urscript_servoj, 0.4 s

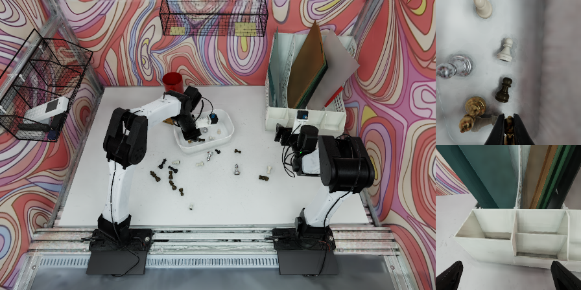R joints -3 97 25 53 -7 5, 413 -306 96, 94 6 -32, 2 -99 -11, 90. L joints -27 127 101 -55 8 45, 398 73 43, 5 -19 -98, -95 -31 1, 12. Camera -196 -28 879, 56 1 -83, 0 -100 -1
servoj([-0.0542, 1.7011, 0.4392, 0.9300, -0.1253, 0.0809]) # right
rq_move(0) # right
servoj([-0.4771, 2.2179, 1.7550, -0.9646, 0.1460, 0.7838]) # left
rq_move(222) # left

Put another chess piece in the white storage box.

servoj([-0.4798, 2.2003, 1.7774, -1.0235, 0.1395, 0.7822]) # left
rq_move(147) # left
